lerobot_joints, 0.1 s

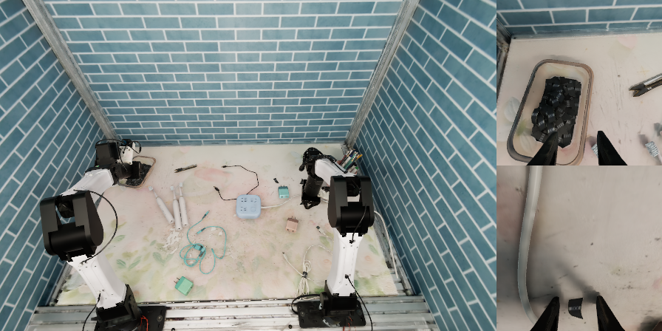R joints 0 122 89 -57 0 101, 393 -305 13, -2 0 -100, -98 20 2, 36. L joints 13 111 80 -15 11 11, 512 385 116, 70 -4 -71, -6 -100 0, 38. Camera -133 -47 881, 65 -2 -76, -3 -100 0
{"right_j1.pos": -0.2, "right_j2.pos": 121.7, "right_j3.pos": 88.6, "right_j4.pos": -57.2, "right_j5.pos": 0.2, "right_j6.pos": 101.0, "right_grip.pos": 39, "left_j1.pos": 12.9, "left_j2.pos": 111.0, "left_j3.pos": 79.7, "left_j4.pos": -15.0, "left_j5.pos": 11.1, "left_j6.pos": 11.5, "left_grip.pos": 41}

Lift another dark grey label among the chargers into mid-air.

{"right_j1.pos": -0.2, "right_j2.pos": 124.9, "right_j3.pos": 89.3, "right_j4.pos": -57.7, "right_j5.pos": 0.2, "right_j6.pos": 101.0, "right_grip.pos": 0, "left_j1.pos": 9.0, "left_j2.pos": 99.6, "left_j3.pos": 68.3, "left_j4.pos": -16.9, "left_j5.pos": 18.0, "left_j6.pos": 19.1, "left_grip.pos": 41}
